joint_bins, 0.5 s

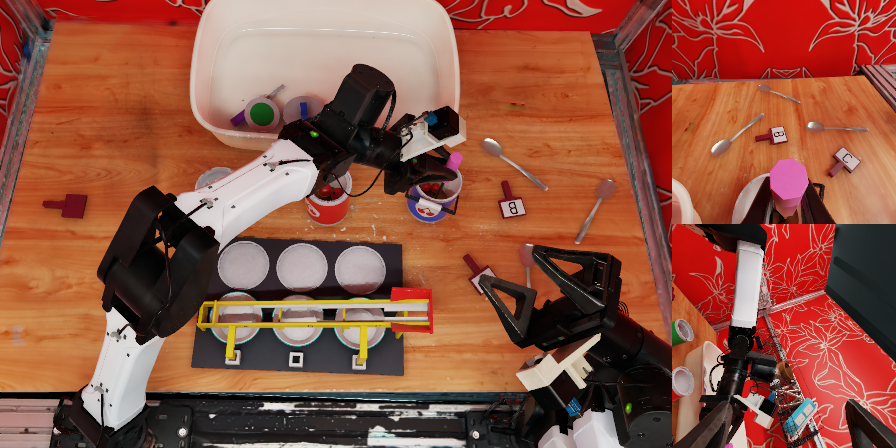R joints -19 31 9 78 -73 -20, 157 -186 319, 47 85 26, 10 -34 93, 81. L joints -40 127 100 -6 47 26, 363 -166 162, -4 -92 -38, -100 4 -1, 17. Camera -12 18 860, 38 -3 -93, 1 -100 3

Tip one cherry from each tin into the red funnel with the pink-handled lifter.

128 128 128 128 128 128 239 128 131 122 137 128 128 0
